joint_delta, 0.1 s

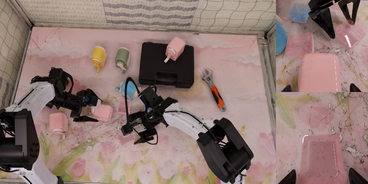R joints 41 121 76 -34 -42 -75, 232 49 22, -35 60 -72, 87 49 -1, 75. L joints 3 112 69 -58 49 105, 309 193 70, -9 -78 -62, -99 12 -1, 77. Camera 77 22 911, 35 1 -94, 5 -100 0

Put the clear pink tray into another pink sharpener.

R502501503497500497458 L493517499515502500499
